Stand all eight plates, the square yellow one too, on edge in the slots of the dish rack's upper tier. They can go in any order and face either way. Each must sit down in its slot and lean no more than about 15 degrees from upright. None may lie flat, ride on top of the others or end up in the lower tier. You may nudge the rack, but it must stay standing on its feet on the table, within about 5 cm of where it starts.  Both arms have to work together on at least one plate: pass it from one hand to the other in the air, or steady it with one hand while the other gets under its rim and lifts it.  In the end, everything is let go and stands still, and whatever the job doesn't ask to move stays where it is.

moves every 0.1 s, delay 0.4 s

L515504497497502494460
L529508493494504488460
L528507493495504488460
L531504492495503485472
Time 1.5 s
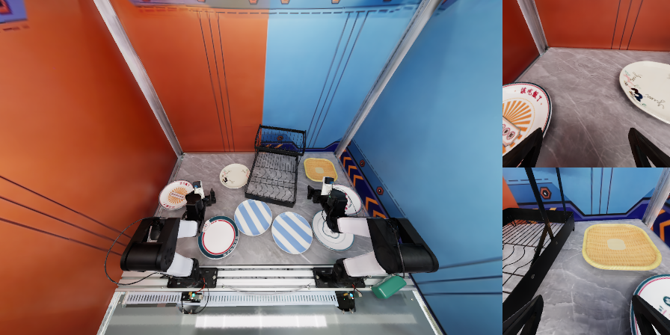C550 R588676367502534594600503497095 L430678361485535592599503515096

L533505491493503483482
L531504491494503484495
L535502491494504484500
L537500491494504483500
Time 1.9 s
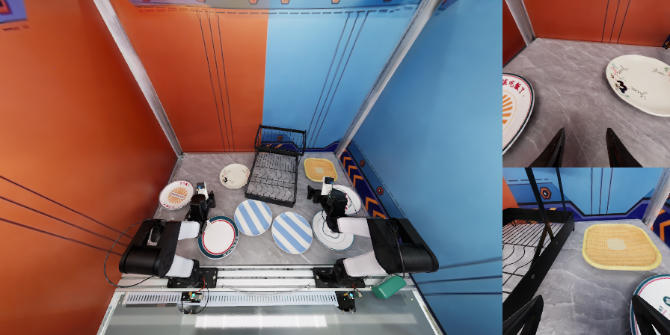C550 R588676367502534594600503497095 L437680359492541591599495511040

L536498492494504484500
L538495492495504483500
L540494491494504483500
L540494490494505483500
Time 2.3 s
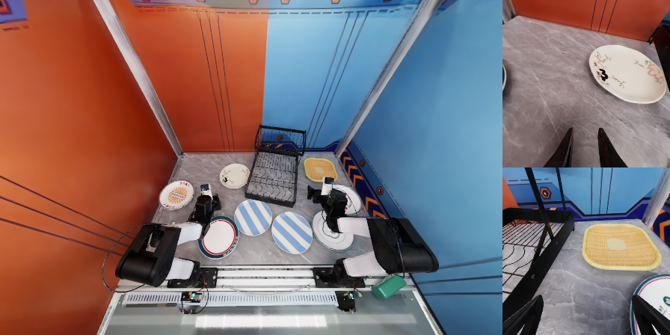C550 R588676367502534594600503497095 L447683356501548588598482508029

L540492488494505483500
L540491487494505483500
L541491487494505484500
L542490485493506484500
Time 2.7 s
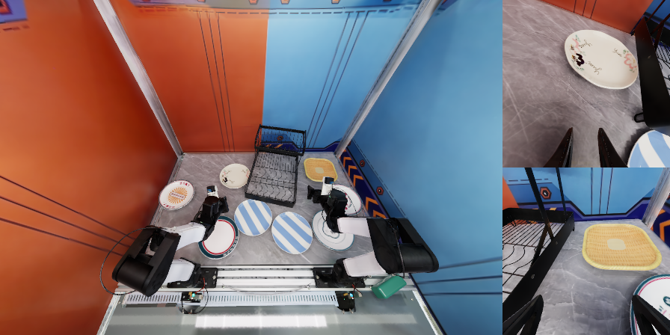C550 R588676367502534594600503497095 L460684352514553584595469504029

L541490483492505484500
L539489482492505484500
L539489479491505485500
L538490477491505485500
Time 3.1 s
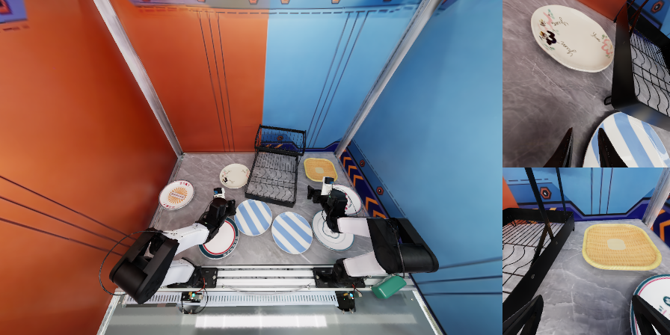C550 R588676367502534594600503497095 L472684347527555579590456500029

L537490477491505485500
L536490475489505486500
L536489474488504486500
L535487474489504486500
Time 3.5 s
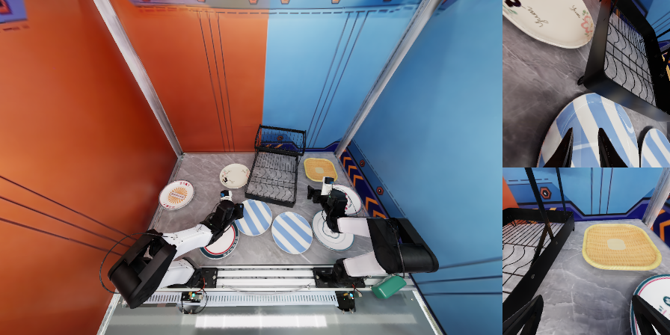C550 R588676367502534594600503497095 L484683340540558571583444499029

L533487472488504486500
L531488470487504487500
L529487472487504488500
L530487470486504488500
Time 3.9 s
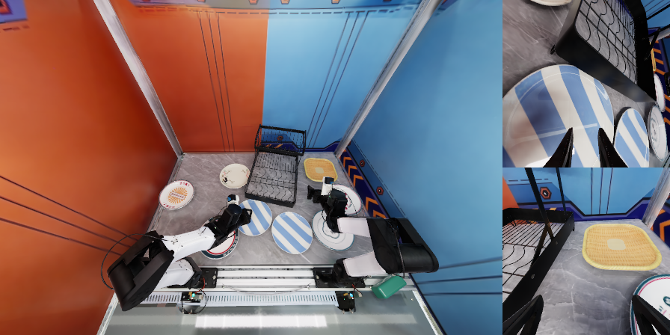C550 R588676367502534594600503497095 L496683332551559562576434500029

L530489468485504488500
L528490469486503489500
L527494470486503490500
L525496473486503491500
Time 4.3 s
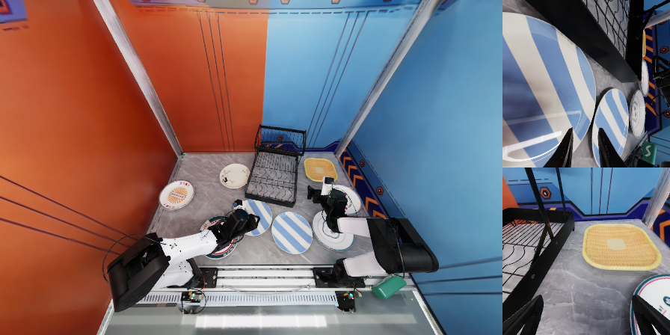C550 R588676367502534594600503497095 L505682322561560551568427505029

L524499476487503492500
L522500480489502493500
L517496488493501493500
L515496494496500494500
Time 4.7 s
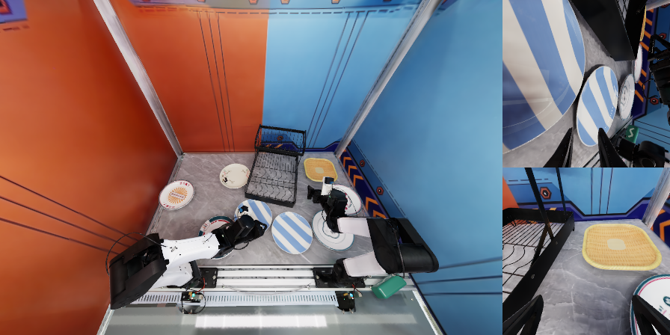C550 R588676367502534594600503497095 L513681312568561540562422512029

L514498498497500494500
L513502498498501496500
L512502498498501496500
L511501497499501496500
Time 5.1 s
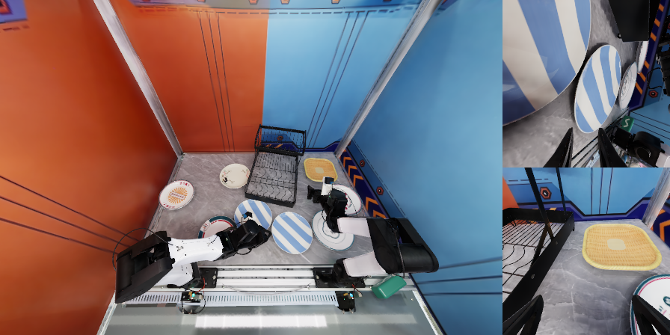C550 R588676367502534594600503497095 L518684305572562532560422519029

L511501497499501496500
L510502497499501496500
L508503497499501497500
L506501498499501497500
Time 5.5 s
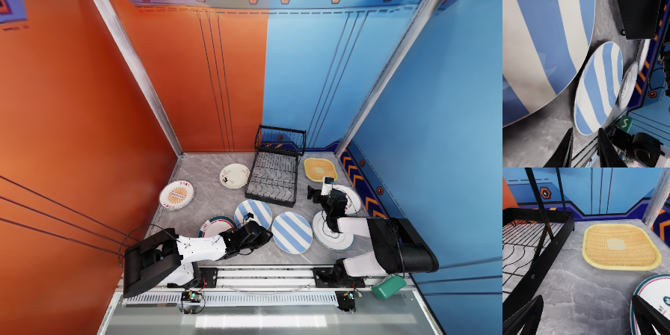C550 R588676367502534594600503497095 L520686305572562530558422521029

L504499498
L503499498
L502500498
L502500498
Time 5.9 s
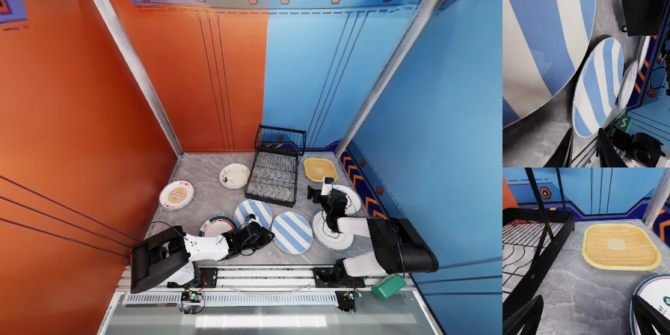C550 R588676367502534594600503497095 L522687304574561530557421521029

L501501498
L500501498
L500501498
hold
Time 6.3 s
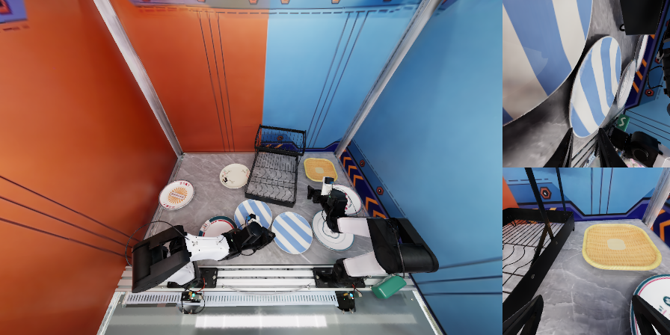C550 R588676367502534594600503497095 L523687304575560530556420521029

hold
hold
hold
L502504501
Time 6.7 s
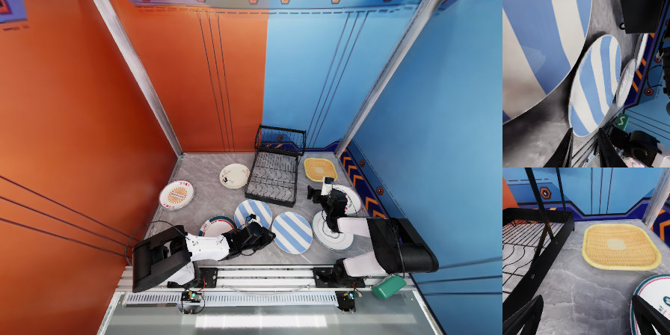C550 R588676367502534594600503497095 L523687304575559529555419521029

L504508502
L506511502
L507509503
L509506503
L510504504
L511504505
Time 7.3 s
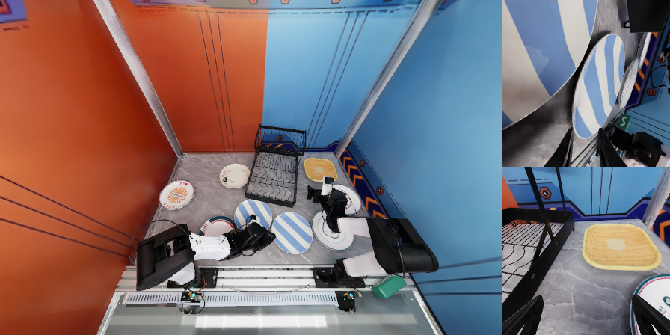C550 R588676367502534594600503497095 L523689304574560528556420522029

L511503506502499498500
L509502505
L508502505
L507503505
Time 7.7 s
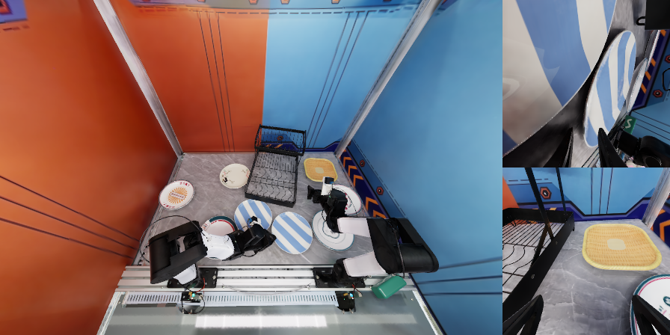C550 R588676367502534594600503497095 L524694304574561527557421522029

L509504506
L509504506
L507505505
L503505503
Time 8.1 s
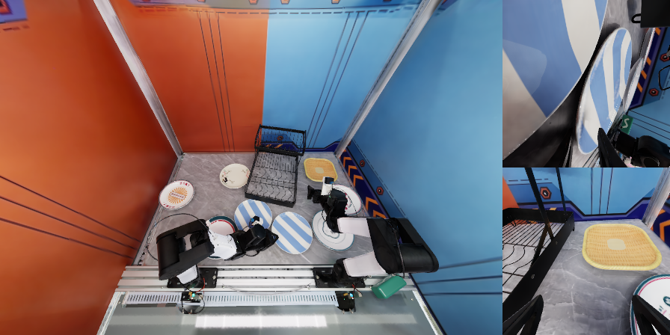C550 R588676367502534594600503497095 L527694304576558528555419521028

L501505502
L500505502
L500505502
L500505502
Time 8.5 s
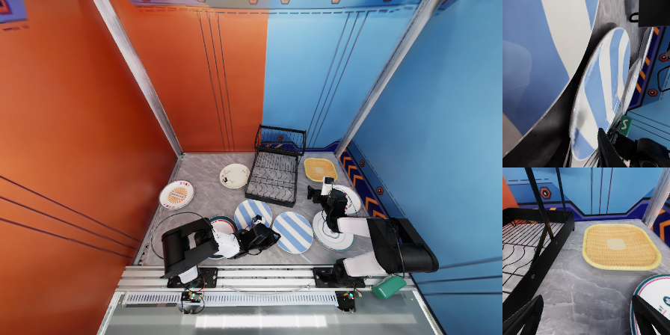C550 R588676367502534594600503497095 L530694305577558528554418520028

L499505502
L498505501
L497504501
L497505501
L497504501
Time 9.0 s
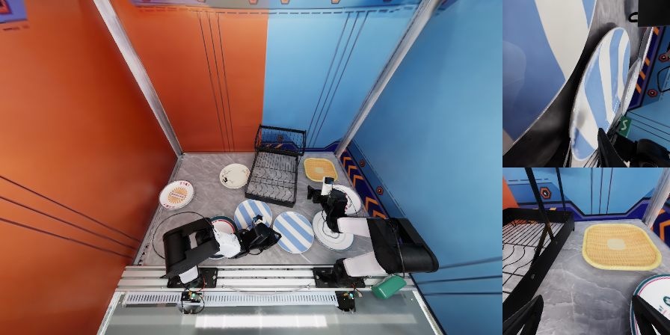C550 R588676367502534594600503497095 L531694306577558528554418520028

L496504500
L496504500
L496504500
L497504500499500501472
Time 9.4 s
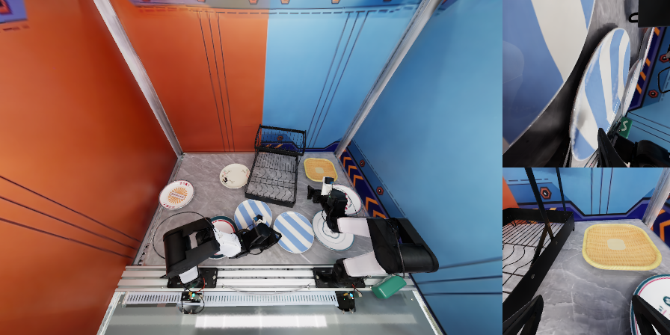C550 R588676367502534594600503497095 L531694306576558528554419520028

L497504500499500501472
L501497500500500498490
L501496499500501498495
L501497499500501499495
L501497499500501499495
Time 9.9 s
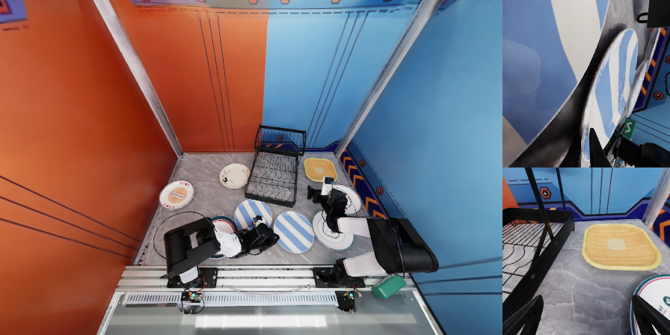C550 R588676367502534594600503497095 L530696306574561528557420522008

L501497499
L500497499
L500497499
L500498500
L495477498502500495495
L490457496504500491495
L487440495505500487495
L488434496505500485500
L493426499507500482500
L497416502508500478500
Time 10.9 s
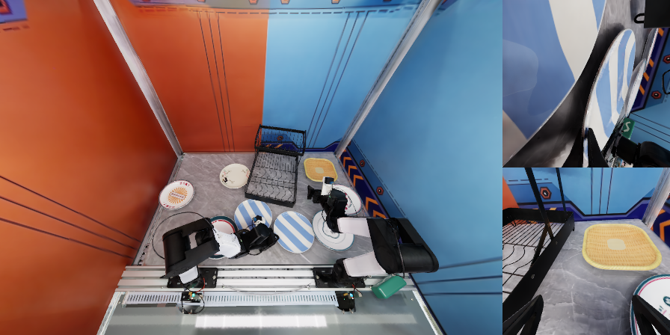C550 R588676367502534594600503497095 L529693305576559529555419521005

L506425505508500478498
L512439507508500480498
L515456507506500484498
L515462507506501486498
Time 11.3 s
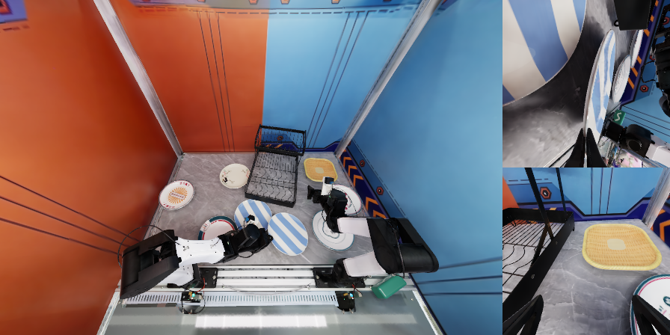C550 R588676367502534594600503497095 L521682301577556529553417520004

L516460508506501485498
L517457508507501484498
L518457509508500484498
L517457509508500484498
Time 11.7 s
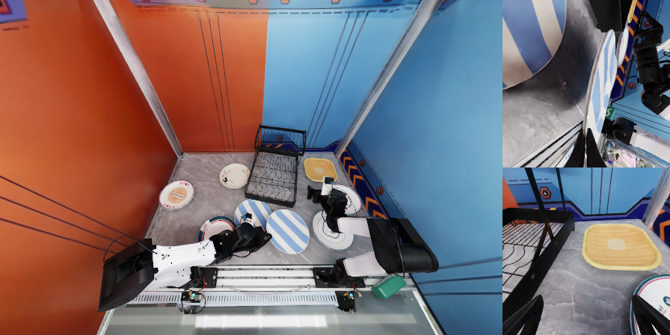C550 R588676367502534594600503497095 L519675301580552530549415520004

L517458508508500484498
L515462507507500486498
L511470506506500488498
L507480504504500492498
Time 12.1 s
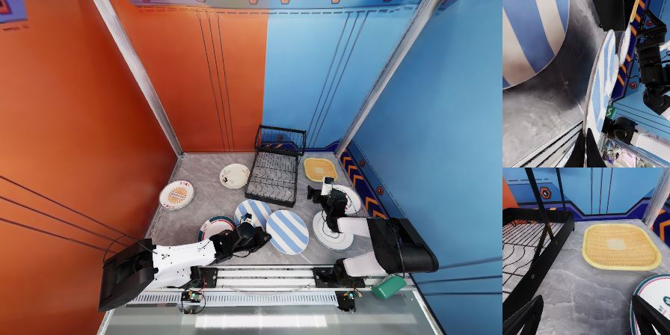C550 R588676367502534594600503497095 L519675301580552530548415520004

L504490502502500495498
L502497501
hold
hold
